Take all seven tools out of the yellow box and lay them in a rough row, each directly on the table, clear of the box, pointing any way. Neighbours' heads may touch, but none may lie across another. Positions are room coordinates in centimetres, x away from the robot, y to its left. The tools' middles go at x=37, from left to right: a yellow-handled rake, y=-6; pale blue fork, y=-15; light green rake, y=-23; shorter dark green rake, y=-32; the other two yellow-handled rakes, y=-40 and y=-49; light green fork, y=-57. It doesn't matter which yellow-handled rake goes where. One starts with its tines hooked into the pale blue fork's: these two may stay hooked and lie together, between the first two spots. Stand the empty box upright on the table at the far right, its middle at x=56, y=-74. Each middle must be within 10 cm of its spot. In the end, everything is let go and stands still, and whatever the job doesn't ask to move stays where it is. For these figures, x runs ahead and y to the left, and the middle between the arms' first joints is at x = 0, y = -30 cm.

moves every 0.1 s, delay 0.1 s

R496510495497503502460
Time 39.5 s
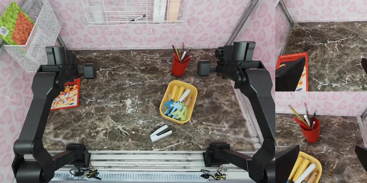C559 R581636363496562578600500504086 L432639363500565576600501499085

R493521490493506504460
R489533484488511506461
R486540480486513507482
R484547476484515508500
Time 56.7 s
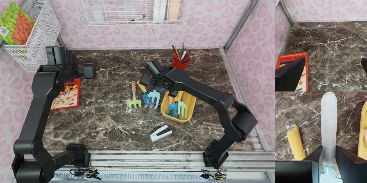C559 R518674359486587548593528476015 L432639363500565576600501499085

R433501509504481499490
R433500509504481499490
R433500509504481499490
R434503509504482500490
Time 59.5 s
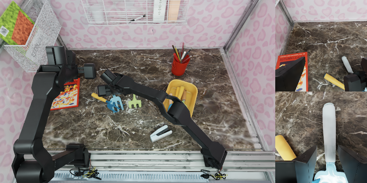C559 R460698368464583543593526527031 L432639363500565576600501499085

hold
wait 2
R503487497
R507475494
R520465485500497497500
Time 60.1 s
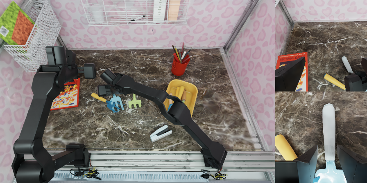C559 R461695367464583542593526527030 L432639363500565576600501499085

R532462477500493493500
R545476470500488488500
R552490468500485485500
R556500467500483484500
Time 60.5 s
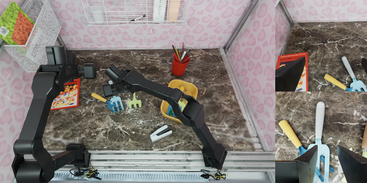C559 R474683358469587539591516537030 L432639363500565576600501499085

R556500467500483483500
R556499467500483483500
R555499467500482483500
R556500467500482483500
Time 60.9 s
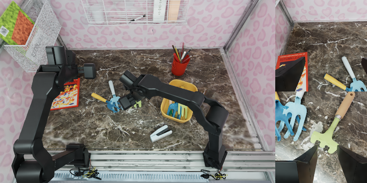C559 R497682345482593532581496558030 L432639363500565576600501499085

R557500467500483483500
R557500467500483483500
R557500467500483483500
R556500467500483483500
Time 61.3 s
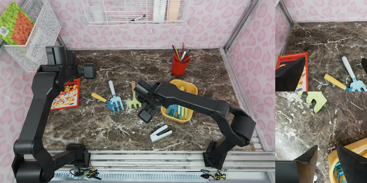C559 R519681332496596528562480576030 L432639363500565576600501499085

R554500469500484484500
R543500475500487487500
R534501481500490490500
R518500490500495495500
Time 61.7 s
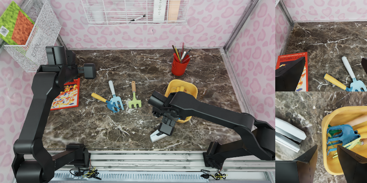C559 R539681320509595528540470587030 L432639363500565576600501499085

R506500497
hold
hold
R501508502
R502516505
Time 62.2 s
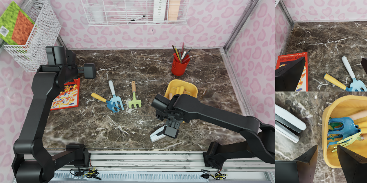C559 R542681319511595529537469588030 L432639363500565576600501499085

R503521506
R502521506
R502521505
R502521506
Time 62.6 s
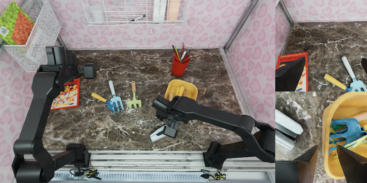C559 R543689321511595529537469588030 L432639363500565576600501499085

R502513504
R501505501
hold
hold
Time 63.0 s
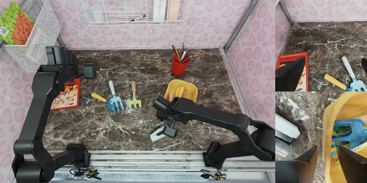C559 R543693322511595529537469588030 L432639363500565576600501499085

hold
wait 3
R500500500500501500470
R500500499500501500470
R500500500500500500484
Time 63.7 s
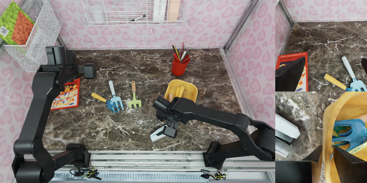C559 R543693322511595529537469588009 L432639363500565576600501499085

hold
hold
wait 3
R503493500502500499496
R506487500504500498496
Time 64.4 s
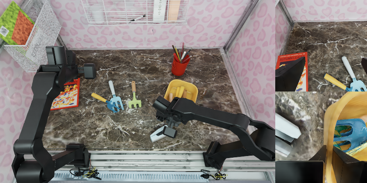C559 R543693322511595529537469588004 L432639363500565576600501499085

R511484502506499498496
R515486504506499498496
R528491508503498499496
R540496509501496499496
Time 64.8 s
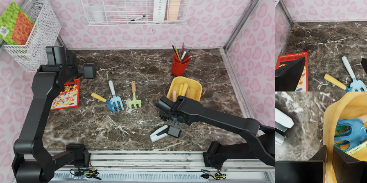C559 R548688323513593535535463586004 L432639363500565576600501499085

R547499511500494499496
R548499512500494499496
R548499513501494499496
R549499512501494499496
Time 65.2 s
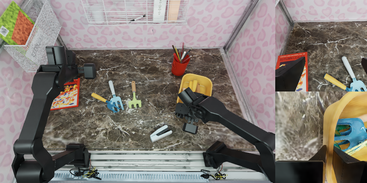C559 R567687327511593535529464589004 L432639363500565576600501499085

R548499513500494500496
R548499513500494500496
R547498515501494500496
R547498517501494499496
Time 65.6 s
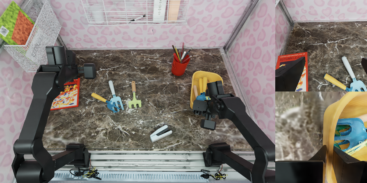C559 R586687332508593535522464591004 L432639363500565576600501499085

R545499523500495499496
R543499528501495500496
R534499534501496500496
R527500538501496500496
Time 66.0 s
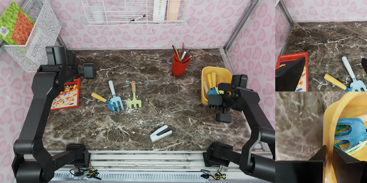C559 R603687341505594535516465592004 L432639363500565576600501499085

R514500543
R507499546
R501500545
R501501542
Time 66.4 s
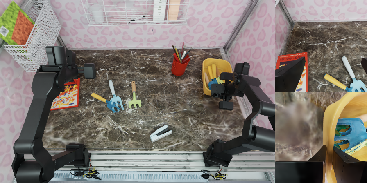C559 R608688357504593535513465593004 L432639363500565576600501499085

R499505529
R500507518
R500509508
R500510504
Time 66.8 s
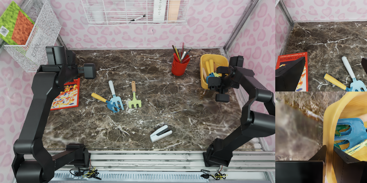C559 R608691367504594535513465593004 L432639363500565576600501499085

R500505502
R500501501
hold
hold
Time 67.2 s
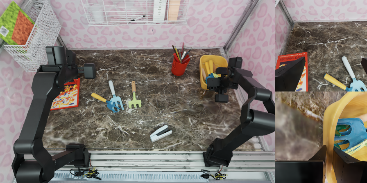C559 R609693368504593535513464593004 L432639363500565576600501499085

R500499502
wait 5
R500500500501500500527
R500501500500500500527
R500500500500500500522
R500502498
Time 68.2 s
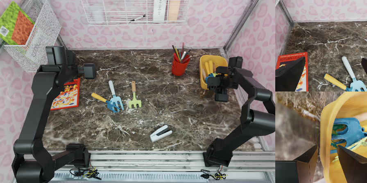C559 R609692369504593537513463592031 L432639363500565576600501499085

R500502499
hold
hold
R500486499500503501500
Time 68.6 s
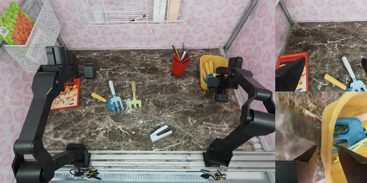C559 R609693368504593536513463592031 L432639363500565576600501499085

R501472497499505502500
R505469510500516508500
R509477520499527513500
R511487526499533515500
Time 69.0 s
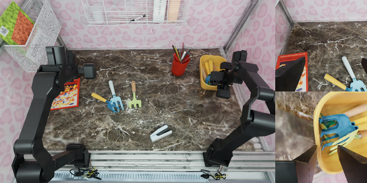C559 R610684371503594535529466589031 L432639363500565576600501499085

R511494526499533515500
R511498527499533516500
R511499529499533516500
R511499529499533516500
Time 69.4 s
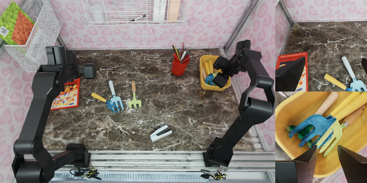C559 R615681381500595532572478565031 L432639363500565576600501499085

R511499528499533515500
R511499527499533515500
R510499528499532515500
R509500523499526513500
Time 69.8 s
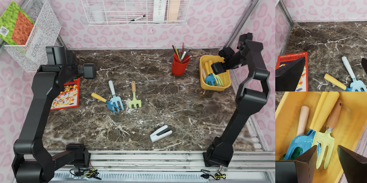C559 R619682393496595532597496525031 L432639363500565576600501499085

R507499520500521510500
R504500510500511505500
R501500503500504502500
hold
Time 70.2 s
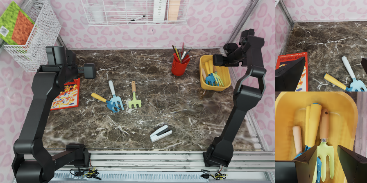C559 R622682399493594532600507500031 L432639363500565576600501499085

hold
R500511505
R499524509500501500500
R499530510
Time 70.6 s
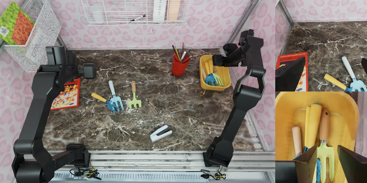C559 R622685400493594533600507500031 L432639363500565576600501499085

R498528510499502500500
R499524509
R499522507
R497512505
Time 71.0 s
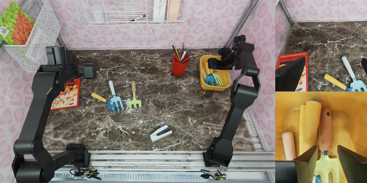C559 R621696403494595532600507499031 L432639363500565576600501499085

R496504502
R495500501
R494499501
R498504500
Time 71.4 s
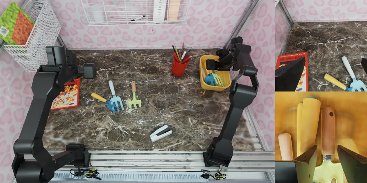C559 R620698404494595532600507499031 L432639363500565576600501499085

R502508500
R504511499
R503512499
R502507499
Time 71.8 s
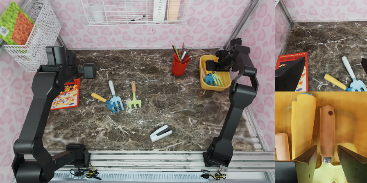C559 R620701404494595532600507498031 L432639363500565576600501499085

R500502500
R500500500
hold
hold
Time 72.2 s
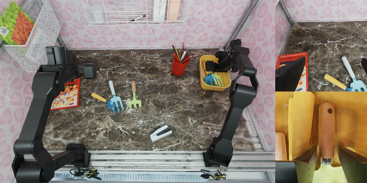C559 R620702404494595532600507498031 L432639363500565576600501499085

hold
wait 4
R500500500500500500469
R499501500500500500469
R500501500500500500482
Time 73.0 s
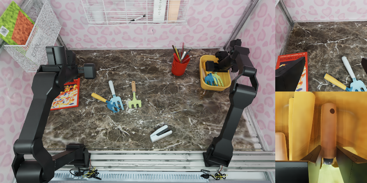C559 R620702404494595532600507498018 L432639363500565576600501499085

R501500499500500500483
R500500500500500500483
R500500500500500500483
R500492500
R500482500
R499476499
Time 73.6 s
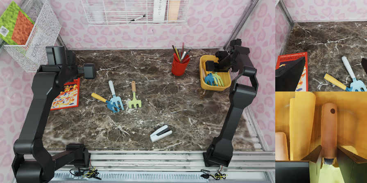C559 R620700404494595531600507498018 L432639363500565576600501499085

R499474497
R498471495
R497466492
R498468492
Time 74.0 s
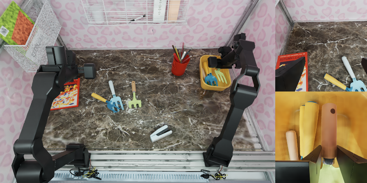C559 R620690402494595531600507498018 L432639363500565576600501499085

R497473493
R497485496
R499494499
hold
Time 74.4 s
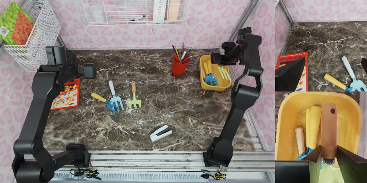C559 R619681400494595531600507498018 L432639363500565576600501499085

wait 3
R492499490
R484500479
R474501465
R468501456
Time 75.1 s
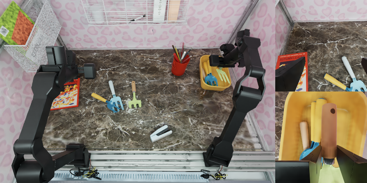C559 R615681394494595531600507499018 L432639363500565576600501499085

R464501452
R462500452
R458500456500500501490
R454500460
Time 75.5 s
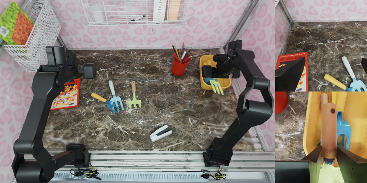C559 R600681376494595532600507499018 L432639363500565576600501499085

R447504478
R443506493
R454518503
R469532505
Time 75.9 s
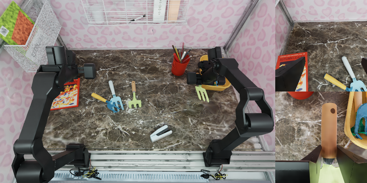C559 R579682368493595532600507500018 L432639363500565576600501499085

R488537504
R496536502
R501528500
R500520500
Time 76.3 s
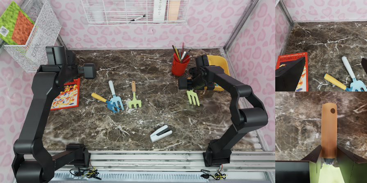C559 R574696369494595532600507499018 L432639363500565576600501499085

R500514501
R500514500
R500508500
R499502500
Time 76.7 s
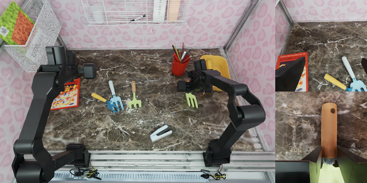C559 R574702369494595532600507499018 L432639363500565576600501499085

hold
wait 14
R500500500500499500514
R501500500500499500513
R500500500500500501512
